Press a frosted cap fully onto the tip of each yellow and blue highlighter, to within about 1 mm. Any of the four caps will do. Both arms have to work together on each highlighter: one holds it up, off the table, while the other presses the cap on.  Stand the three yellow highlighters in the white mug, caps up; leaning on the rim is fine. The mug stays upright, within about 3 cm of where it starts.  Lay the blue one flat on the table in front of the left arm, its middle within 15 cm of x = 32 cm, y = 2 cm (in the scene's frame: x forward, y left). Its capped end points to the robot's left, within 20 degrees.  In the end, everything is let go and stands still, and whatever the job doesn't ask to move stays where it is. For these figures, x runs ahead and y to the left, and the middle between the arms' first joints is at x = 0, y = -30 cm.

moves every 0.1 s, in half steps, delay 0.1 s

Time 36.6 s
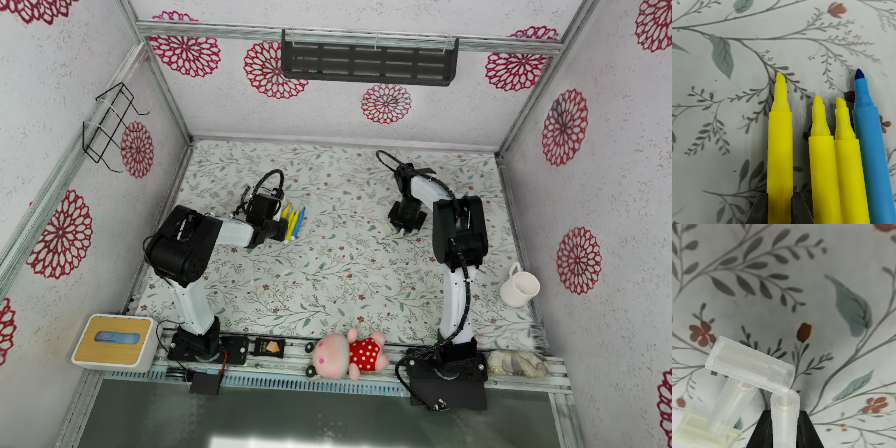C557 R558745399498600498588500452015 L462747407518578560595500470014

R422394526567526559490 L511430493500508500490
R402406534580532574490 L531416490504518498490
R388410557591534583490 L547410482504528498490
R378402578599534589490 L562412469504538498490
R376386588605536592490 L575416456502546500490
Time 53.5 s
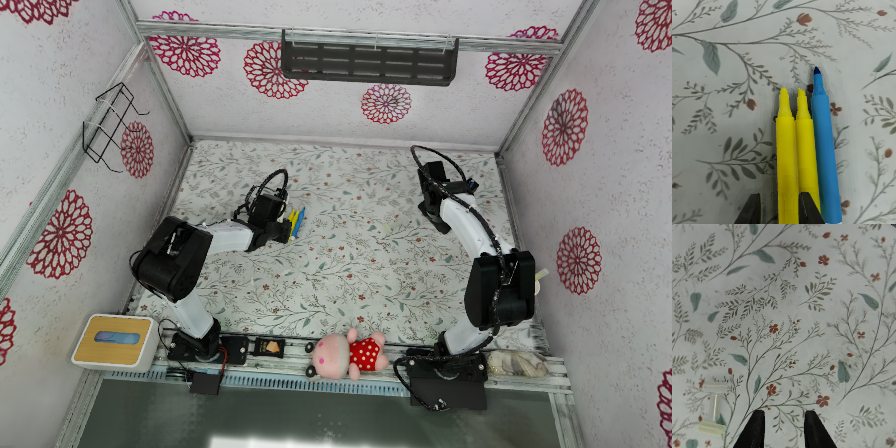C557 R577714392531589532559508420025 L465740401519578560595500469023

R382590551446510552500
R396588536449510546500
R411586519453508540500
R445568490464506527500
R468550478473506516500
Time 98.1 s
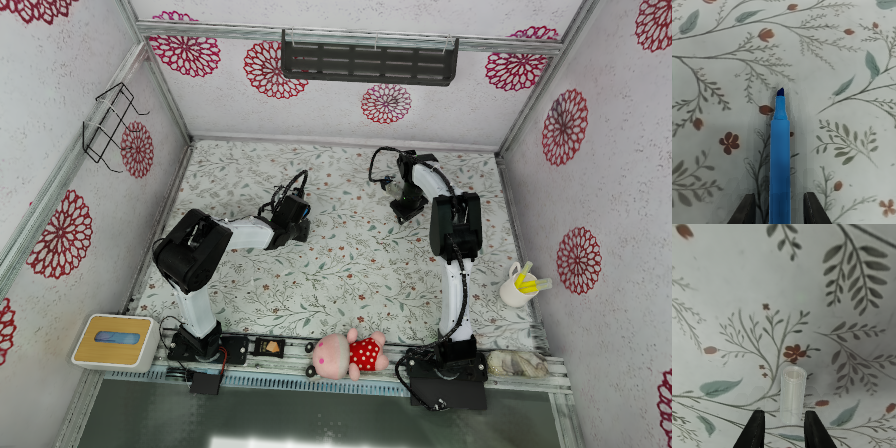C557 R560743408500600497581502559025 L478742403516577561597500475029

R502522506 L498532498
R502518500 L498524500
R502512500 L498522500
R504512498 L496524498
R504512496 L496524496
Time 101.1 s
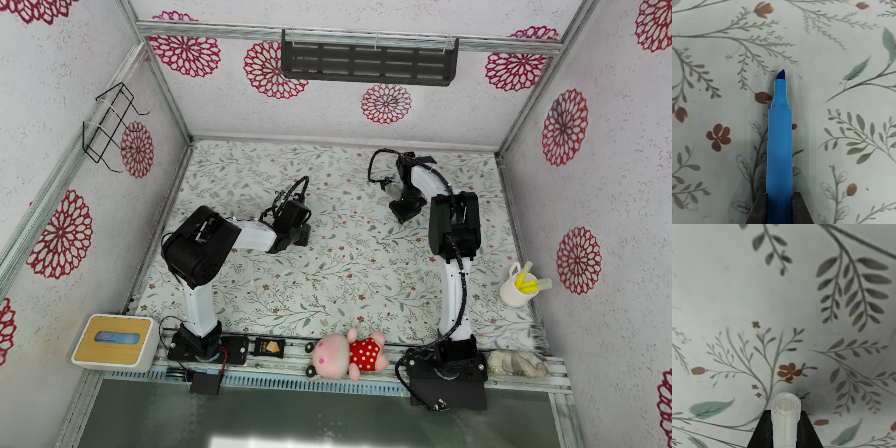C557 R560745409499600498583502556014 L477747402515578561597501475014

R438410503554564544490 L500458500
R421420512566580555490 L506444500502506498490
R404424536577586562490 L510434501504510498490
R398424552582588568490 L518428499504518496490
R400418560584590574490 L523428492504526496490
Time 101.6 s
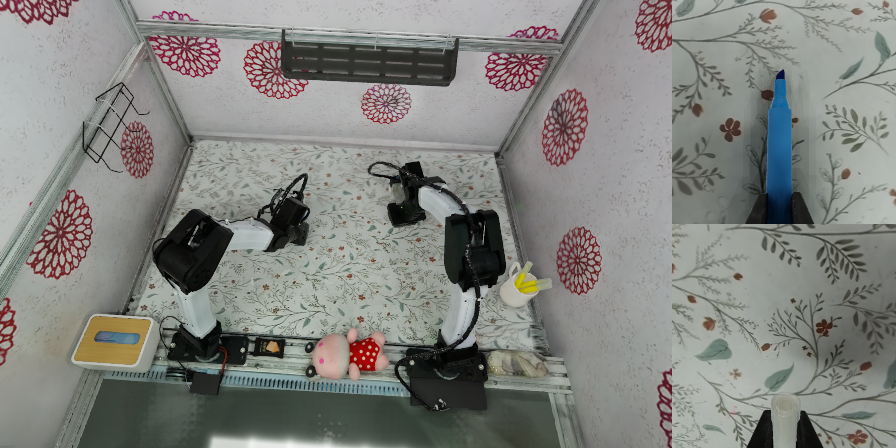C557 R550736401484595527597510521014 L477742401515579560596501474014

R403406566577582590490 L529428482502536498490
R409394567570574603490 L534428475502544498490
R413384565561562618490 L536424471500550498490
R410376557558550628490 L538424469500554498490
R403370546557542636490 L538424467502556498490
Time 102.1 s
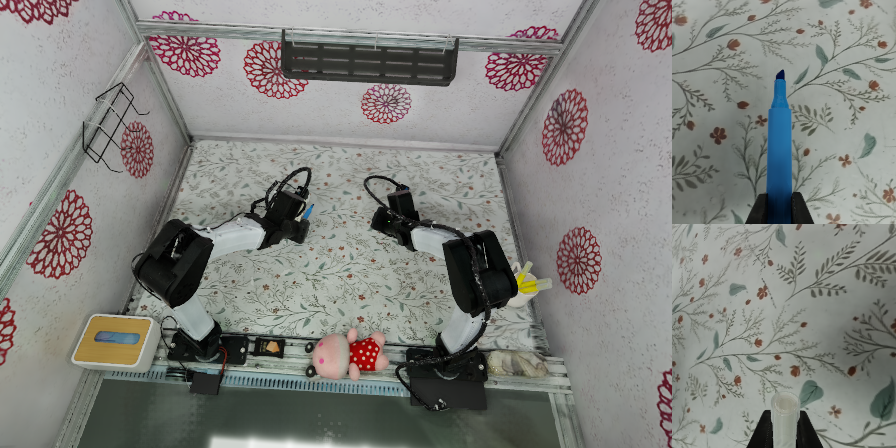C557 R535732403467569564583554485014 L481731397528578556589500455014

R401364538557536638490 L534424467502556498490
R404372530552528632490 L531428465500554498490
R413374519550526624490 L531426465500552498490
R428378504544516597490 L530434468500548498490
R439386491538508569490 L526440470500542496490
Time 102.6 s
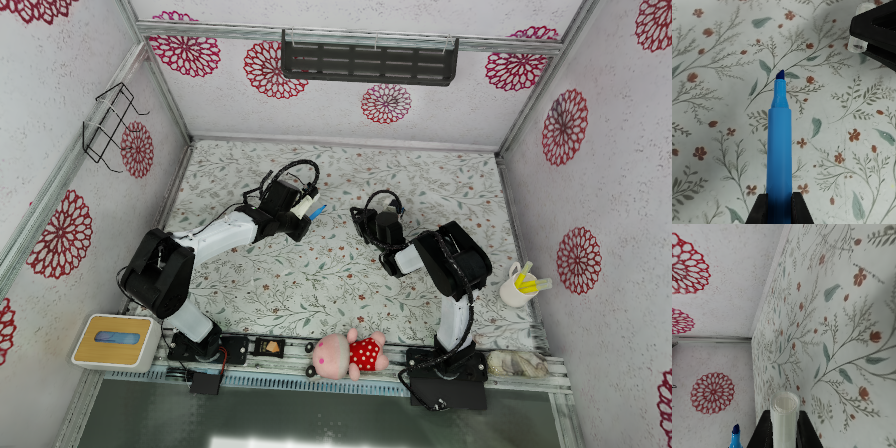C557 R516725406449526582526595486014 L486720391542578546573501432014

R461400487530502546490 L518452475500534496490
R473426488522502528490 L513460481502526496490
R487450493516502519490 L509464487502518496490
R496462496513502513490 L510466493504512494490
R500466500513502509490 L510464499504510494490
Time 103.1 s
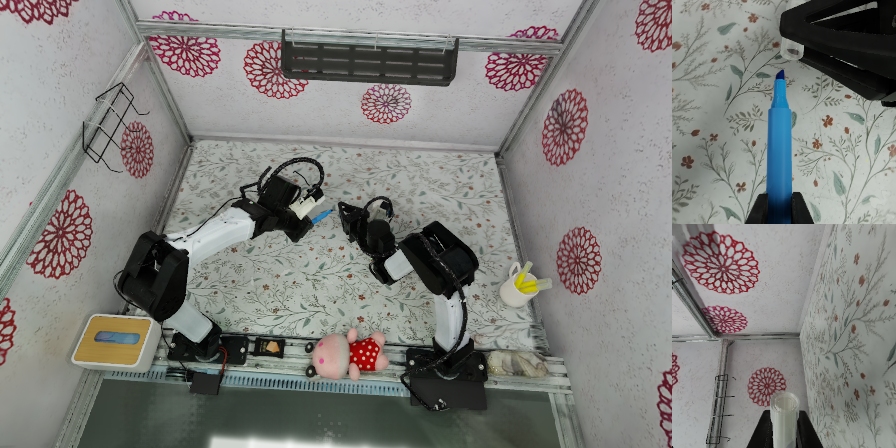C557 R508716404446508584505600494014 L488717388547580537562500422014

R500468500513504507490 L508464501505508492490
R500470500513504507490 L508464501505508492490
R500470500513504507490 L508466503505506492490
R500474498511502507490 L508470503506506494490
R500482498508500505490 L506480502504504496490
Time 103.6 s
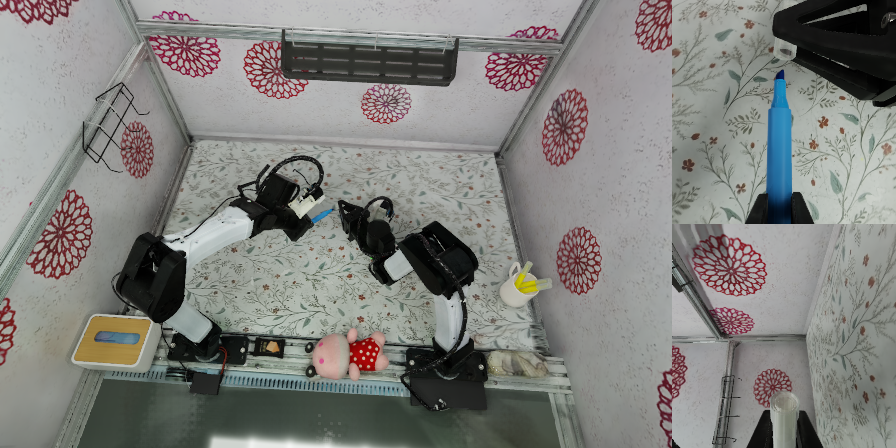C557 R508713404447504585503600497014 L488715387550578537560500420014

R500490498 L502494500
hold
hold
R500504498
R500506498
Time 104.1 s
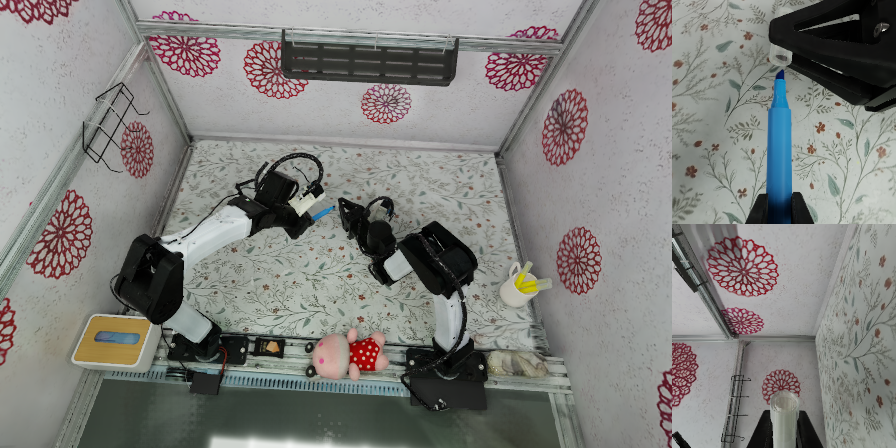C557 R508711404447500585501600501014 L489713388551577537559500419014

R498506498
R498504500
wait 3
R494502496
R489502493498498498490
R479502488498494498490
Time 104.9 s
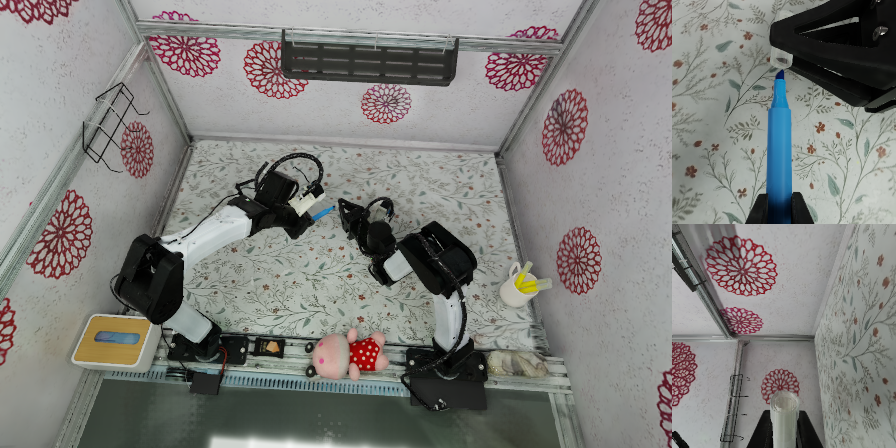C557 R508712404447500585501600500014 L489713388551577537559500419014

R475500484500492498490
R468500478500490500490
R460500473500488500490
R462498475500488500490
R468496478500490500490 L502498502
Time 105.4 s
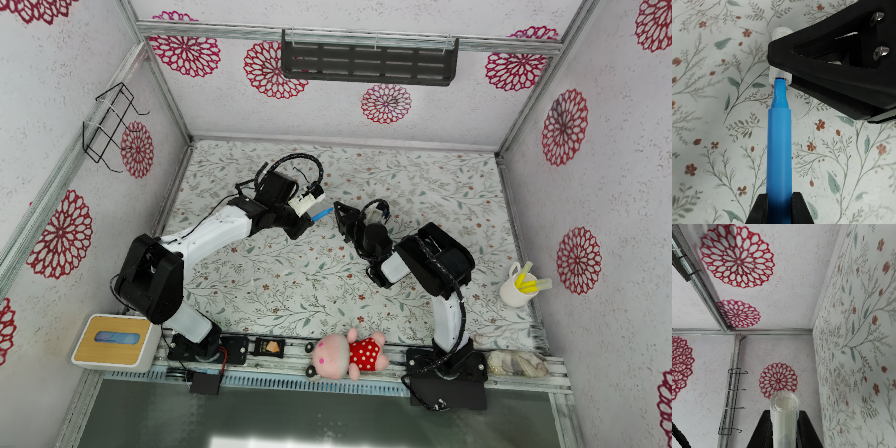C557 R504712401444501583502600499014 L488713387551578537558500419014

R460492471502482500490 L519478515509500491490
R440492457502472500490 L532462526517502485490
R421492438502460500490 L543442537524504478490
R404492421502450500490 L554424546532504471490
R386492403502438500490 L566404555537506463490
R385494395500432500490 L575386562545508458490
R388494396500434500490 L575386562545508458490
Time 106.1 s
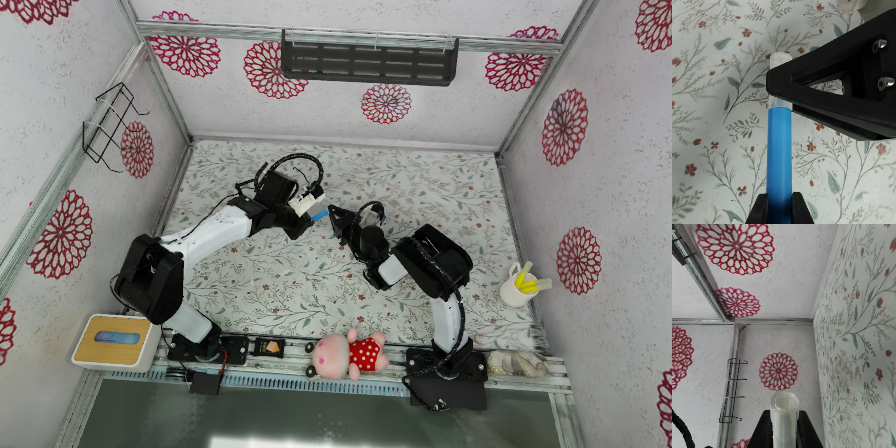C557 R501712399441501581501600500014 L488713387551578537558500419014

R388494396500434500490 L575386560545508458490
R388494398502434500490 L575386560545508458490
R388494396502434500490 L575386560545508458490
R416494426500452500490 L556416548534506469490
R444494456500468500490 L537448535523502480490
R477494482500486500490 L518474519511500489490
R509496507500504500490 L498500504500498500490
R507496508 L498500504
R504496506 L500498504
R504496504 L502498502
R504496504 L502498502
R504496504
R504496504
R502496504
R500496502
R500496502 L502498504
R500496502 L502498504
R500496502 L502498504
R500496502 L500498504
R500496502 L500498504
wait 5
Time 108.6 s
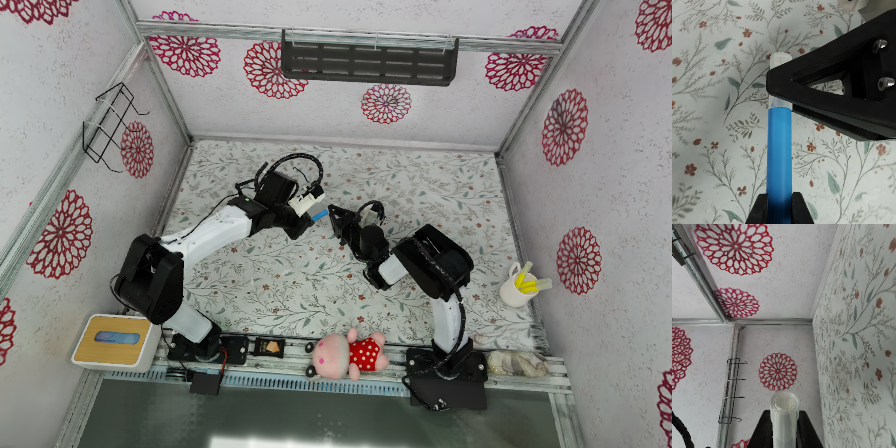C557 R501712399441502581502600499014 L488713387551578537559500419014

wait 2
R508498493502500500518
R515498489502500500518
R538498471502500498516 L500500500500498500490
R561500457 L494508494496496502490
R575496458504500478519 L471512490496472502490
R578486468511498461519 L451512490496448502490
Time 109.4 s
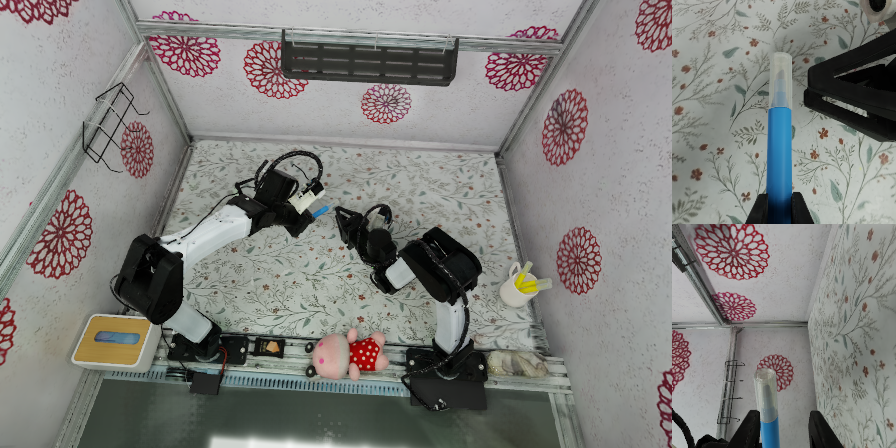C557 R508713396443505582504600497035 L489711389551576540562500421014

R577482482515498437510 L423514486496418502490
R577498488513498415500 L405510485496398502490
R575524490508498399500 L387522493498382502490
R577544488501498390500 L373540498496374502490
R580552492499498386500 L359564495492370505490
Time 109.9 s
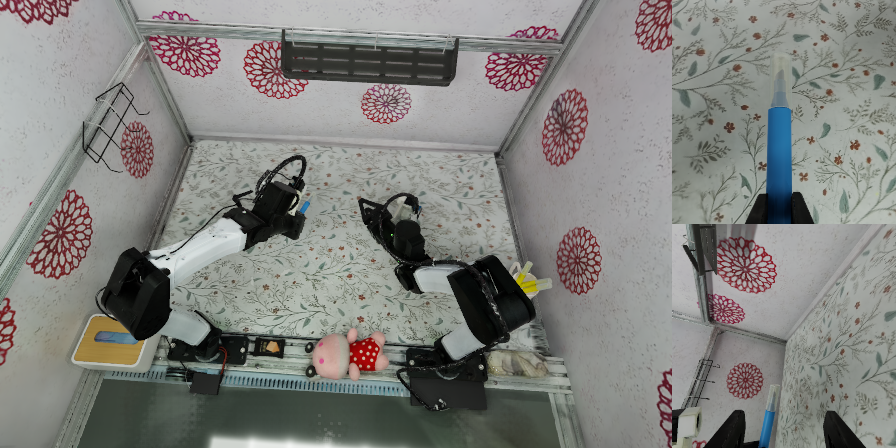C557 R526702394450513586539592509049 L478711389527575560592498461014

R582544494499498386500 L353572491492368507490
R584534495501498386500 L353580489491368509490
R588528497503500387500 L350584484491368511490
R590524499503502387500 L350572482493370511490
R594518501505504389500 L350556484497368510490
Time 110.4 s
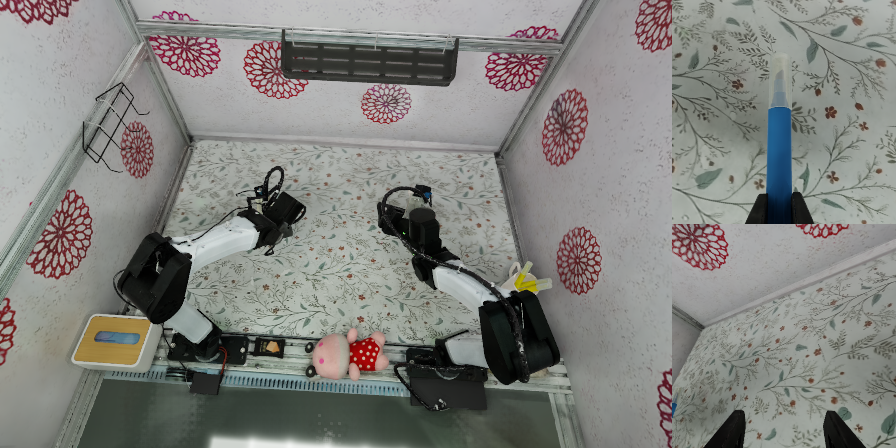C557 R541704394468536588586549511049 L457724391479579558593497537014

R578514500505502407500 L352552479497370510490
R564506501504502425500 L353552473495372512490
R538504503502500450500 L369554462491390513490
R520498504504500470500 L388554455489406515490
R510494505503500484500 L424552450487440515490
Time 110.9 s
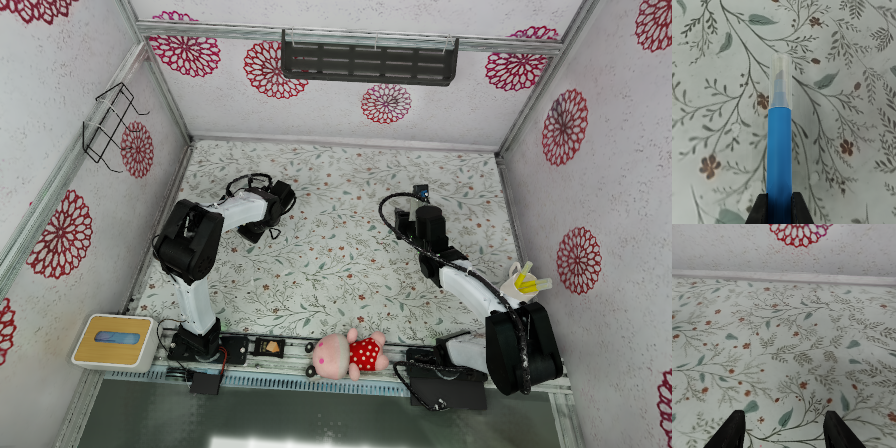C557 R553706393487545588599505512049 L435736396447580528538493592014

R506494506503500492500 L448550452485468515490
R504492506504502496500 L464540453485486515490
R503490508 L470532456483494513490
R503490508 L470524456483498513490
R500492506 L470516456481500516490
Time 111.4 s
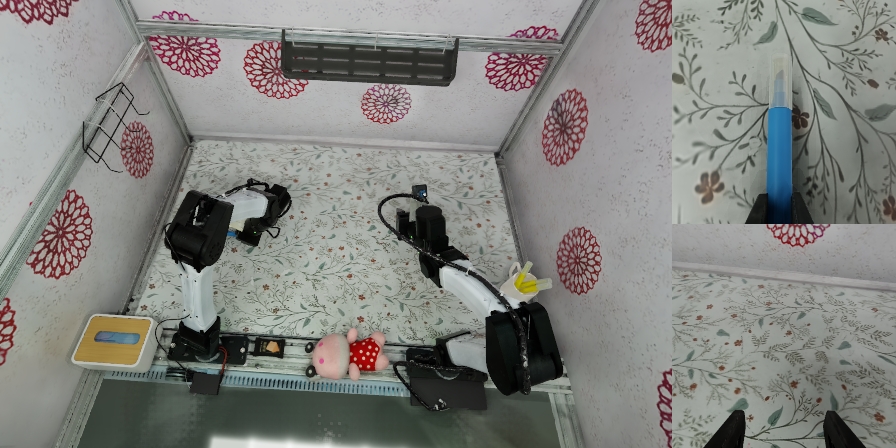C557 R554706394490545589599500512049 L431744395443580518519491598014

R498496504 L470510456479500516490
L470508456479500516490
L470506456479502516490
L470506456479502516490
L471504458479502514490
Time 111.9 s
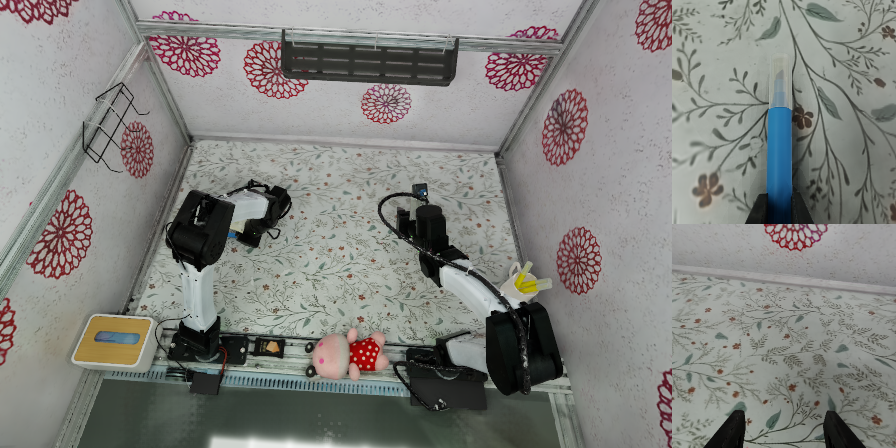C557 R555705394490544589599499511049 L431746394442580518518492598014

L477500466483502511490
L482498477487500509490
L489498485490500507490
L493498492494500502490
hold
